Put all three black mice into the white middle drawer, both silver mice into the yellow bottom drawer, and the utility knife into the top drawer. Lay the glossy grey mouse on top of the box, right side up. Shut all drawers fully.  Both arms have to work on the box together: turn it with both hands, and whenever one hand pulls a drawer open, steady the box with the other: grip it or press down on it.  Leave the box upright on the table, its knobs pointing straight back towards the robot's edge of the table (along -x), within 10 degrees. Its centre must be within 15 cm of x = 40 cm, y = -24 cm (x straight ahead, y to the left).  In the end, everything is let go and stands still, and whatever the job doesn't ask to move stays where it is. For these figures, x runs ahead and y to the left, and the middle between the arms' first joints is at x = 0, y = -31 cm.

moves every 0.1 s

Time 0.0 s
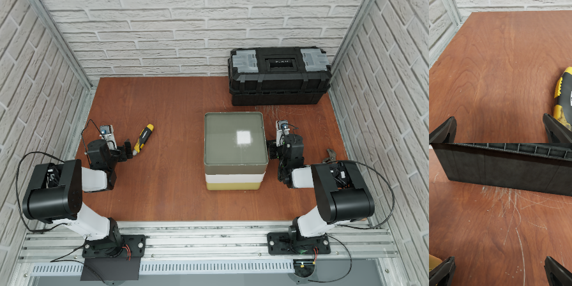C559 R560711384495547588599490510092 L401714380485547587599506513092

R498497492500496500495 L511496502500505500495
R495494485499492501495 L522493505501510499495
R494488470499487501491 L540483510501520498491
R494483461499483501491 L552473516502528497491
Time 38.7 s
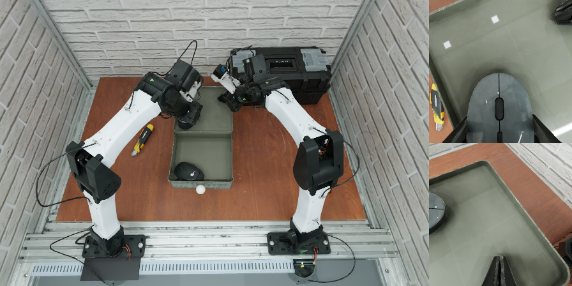C559 R503672400435565538550500586000 L478671381517590540591501459061

R502512498496501498500 L507501503
R502512498496501498500 L505501502
R502512499496501498500 L504501501
R502512498496501498500 L503502500
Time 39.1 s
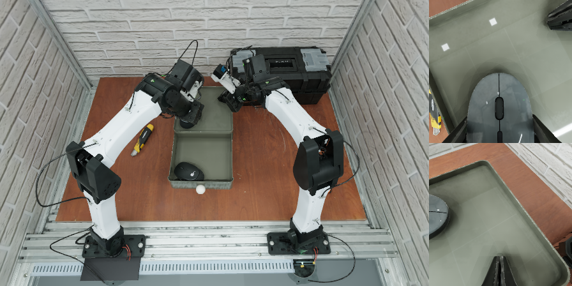C559 R503672400435565538550500586000 L479671382519589541591500458061

R502512498496501498500 L501502501
R502512498496501498500 L500502501
R502512498496501498500 L499502501
R502512499496501498500 L500502501
R502512499496501498500 L500502501
R502512498496501498500 L499502501
R502512499496501498500
R502512499496501498500
R502512498496501498500
R502512499496501498500
R502512499496501498500 L500501500499500500514
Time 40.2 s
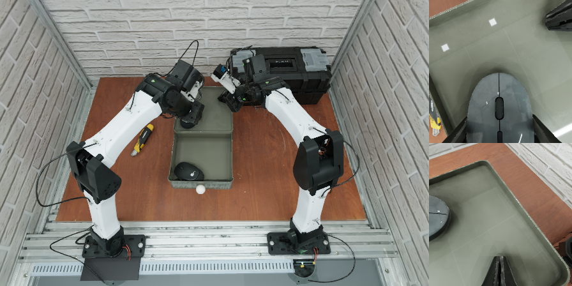C559 R503672400435565538550500586000 L480671382519589541590500457063

R502512498496501498500 L500501500499500500513
R502512498496501498500 L500501500499500500508
R502512498496501498500 L500497499
R502512499496501498500 L500494498
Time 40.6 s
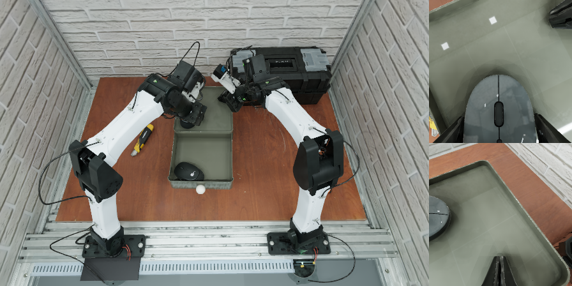C559 R503672400435565538550500586000 L480673382519590540590500457073

R502512499496501498500 L500495498
R502512498496501498500 L499485498
R502512498496501498500 L499476498
R502512498496501498500 L499465497500504500500
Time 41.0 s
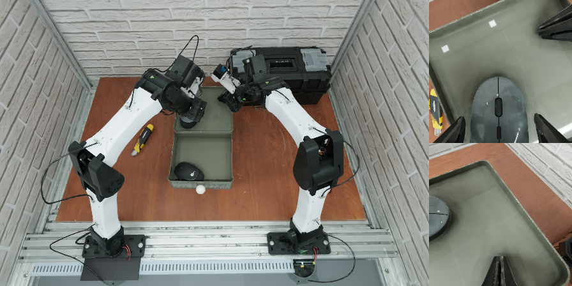C559 R503672400435565538550500586000 L481666383521588542590500457073

R502512498496501498500 L498465493499508502500
R502512498496501498500 L494479483496518504500
R502512498496501498500 L491492476495526506500
R502512499496501498500 L489502466494532508500
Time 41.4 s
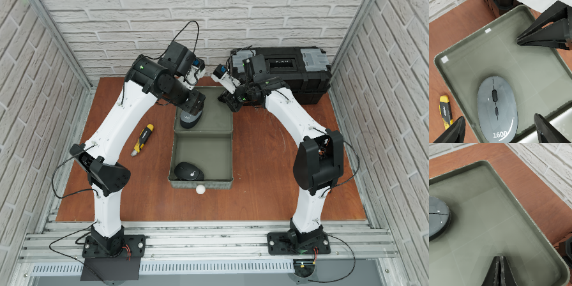C559 R503672400435565538550500586000 L481657381526588539582501443073

R502512499496501498500 L489497461496535506500
R502512498496501498500 L491491453499537504500
R502512498496501498500 L492485448501538501500
R502512499496501498500 L494486446501539500500
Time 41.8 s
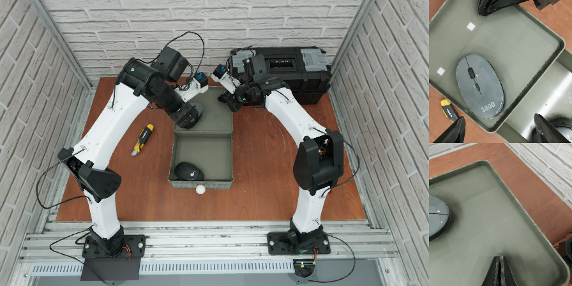C559 R503672400435565538550500586000 L478657369532591526558503418073

R502512498496501498500 L497490445501539500500
R502512498496501498500 L500499446500539500500
R502512499496501498500 L502505445499539501500
R502512499496501498500 L504508447499539500500
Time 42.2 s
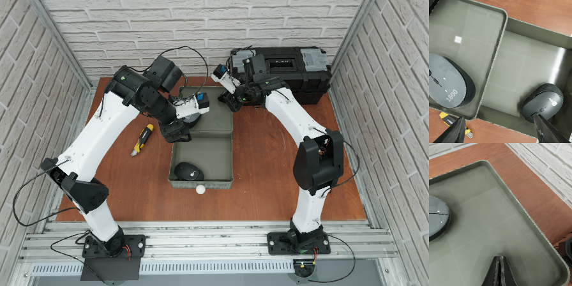C559 R503672400435565538550500586000 L478657357537592515529503404073

R502512499496501498500 L505509449500539500500
R502512499496501498500 L504512454500538500500
R502512498496501498500 L503515459500538500500
R502512498496501498500 L502516468500536499500
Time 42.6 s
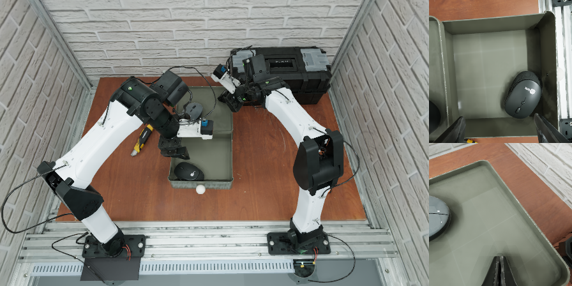C559 R503672400435565538550500586000 L480662344537593499488503401073

R502512498496501498500 L500518473499534499500
R502512499496501498500 L499510480499524498500
R502512499496501498500 L500504485499515498500
R502512498496501498500 L501500489499508497500
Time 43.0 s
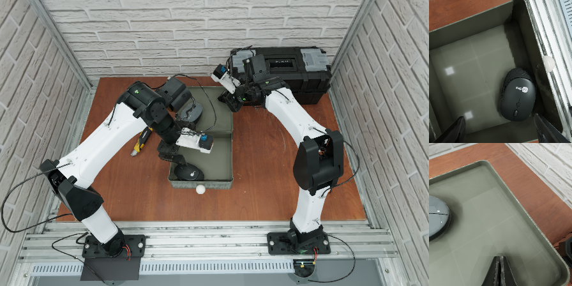C559 R503672400435565538550500586000 L481666341536593492467505406073

R502512498496501498500 L500500490498505498500
R502512499496501498500 L500500490497503498500
R502512499496501498500 L499499490497502498500
R502512498496501498500 L499499492497501498500
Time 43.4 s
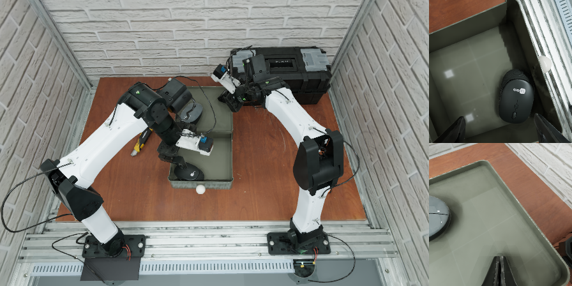C559 R503672400435565538550500586000 L481666339536593490464504407073

R502512499496501498500 L499497494
R502512499496501498500 L499496496
R502512498496501498500 L499498498
R502512498496501498500
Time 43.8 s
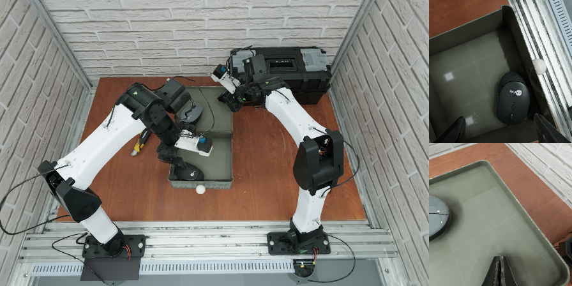C559 R503672400435565538550500586000 L481665338538592489463504407073

R502512499496501498500
R502512499496501498500
R502512499496501498500
R501512498496501498500 L504505492495499499500
R502512498496501498500 L508509485490499496500
R502512498496501498500 L505516488491499496500
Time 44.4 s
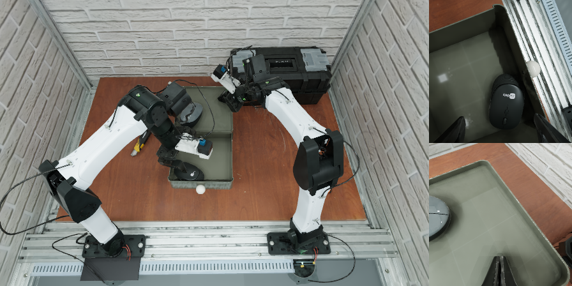C559 R503672400435565538550500586000 L481668335538591483463498407073

R502512499496501498500 L502519497495498495500
R502512498496501498500 L499520505499498495500
R502512498496501498500 L497520510501499495500
R502512498496501498500 L499518511503499496500
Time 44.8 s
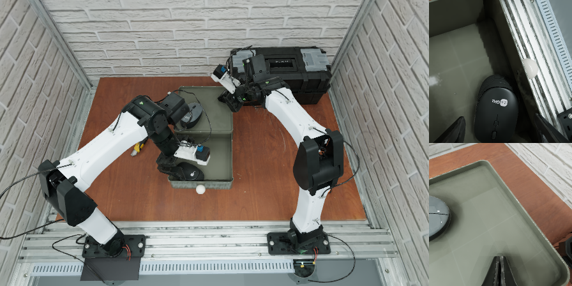C559 R503672400435565538550500586000 L479676333539589478465492407073

R502512498496501498500 L502517508504500496500
R502512498496501498500 L505514505504500496500
R502512499496501498500 L505512503504500496500
R502512498496501498500 L505510502503500497500
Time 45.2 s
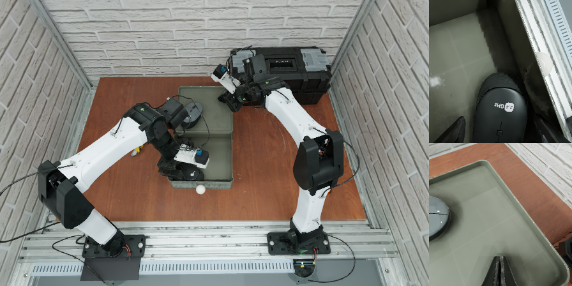C559 R503672400435565538550500586000 L479682334541589480465495407073

R502512498496501498500 L504509500
R501512498496501498500 L502506500
R501512498496501498500 L501505500
R501512498496501498500 L500505499
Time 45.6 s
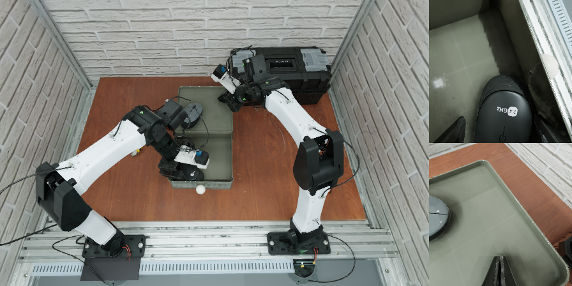C559 R503672400435565538551500586000 L480682334543588481465497406073

R501512498496501498500 L499505499
R501512498496501498500 L499505499
R501512498496501498500 L499505499
R501512498496501498500 L499504499
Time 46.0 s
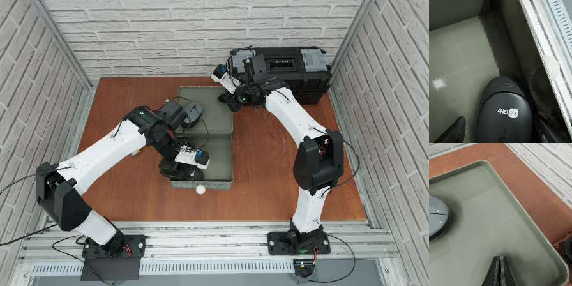C559 R503672400435565538551500586000 L480683334544588481465498406073

R501512498496501498500 L498504499
R501512498496501498500 L498504499
R501512498496501498500 L498504499
R501512498496501498500 L498504499
R501512498496501498500 L497503499
R501512498496501498500 L497503499
R501512498496501498500 L497503499499501502495
R501512498496500498500 L497503499499501502495
R501512498496501498500 L498503500499500502491
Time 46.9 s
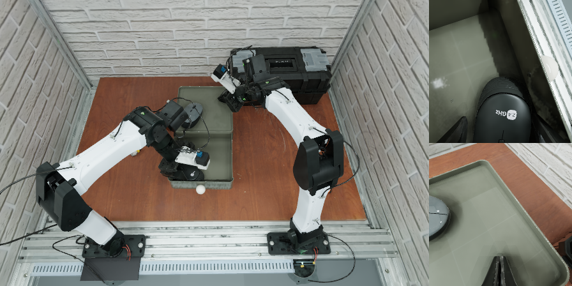C559 R503672400435565538551500586000 L480683334543588481465497406068

R501512498496501498500 L498503501500500501491
R501512498496501498500 L499502502500500501491
R501512498496501498500 L500502504501500500491
R501512498496501498500 L500501504501500500491
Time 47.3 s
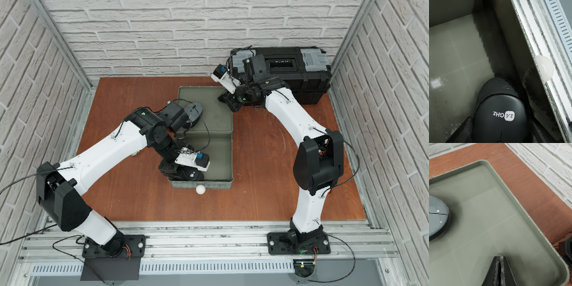C559 R503672400435565538551500586000 L480683333542588480464496407057

R501512498496500498500 L500501504501500500491
R501512498496501498500 L500501504501500500495
R501512498496501498500 L501501504501500500495
R501512498496501498500 L501490507501500500495
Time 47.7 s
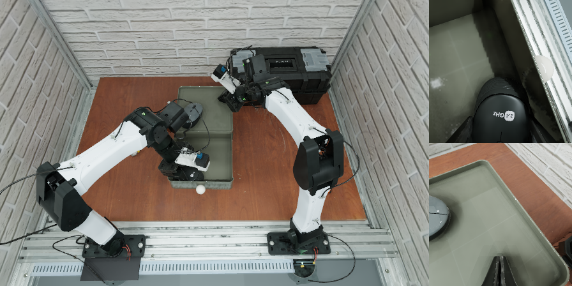C559 R504672400435565538551500586000 L480683333542588480464496407057

R501512498496501498500 L501479510501500499506
R501512498496501498500 L507458507
R501512498496500498500 L514439500502498498500
R501512498496501498500 L512431492501491496500
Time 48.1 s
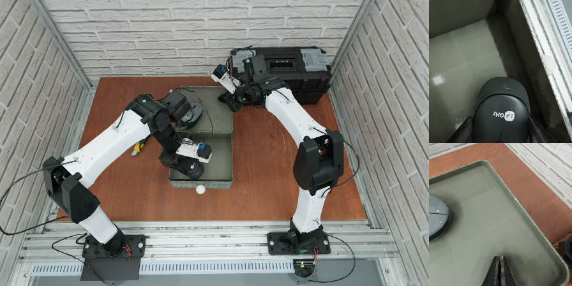C559 R504672400435565538551500586000 L480677337539590481463496407057

R501512498496501498500 L503436484499482496500
R501512498496501498500 L478452484496472497500
R501512498496501498500 L460458489497465496500
R501512498496501498500 L445463495501460494500
